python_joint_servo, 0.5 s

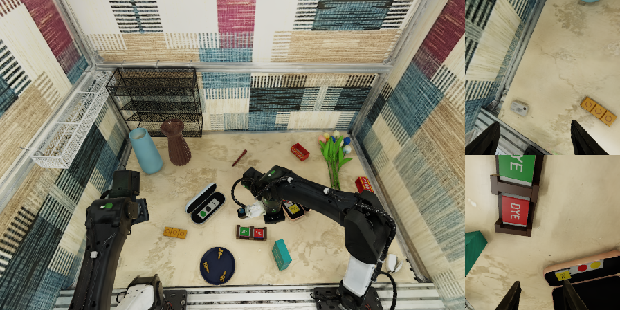R joints 46 105 83 -71 10 -50, 249 -88 93, 7 -16 -99, 99 10 5, 44. L joints 4 56 60 -69 -23 -12, 206 383 207, 35 42 -84, 40 -87 -28, 71. Camera -108 54 875, 63 0 -77, -1 -100 -1
right.servo_j([0.808, 1.840, 1.456, -1.235, 0.169, -0.864])
right.gripper.move(0.044)
left.servo_j([0.062, 0.974, 1.049, -1.211, -0.410, -0.205])
left.gripper.move(0.071)

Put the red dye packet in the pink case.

right.servo_j([0.926, 1.850, 1.499, -1.227, 0.129, -0.582])
left.gripper.move(0.072)
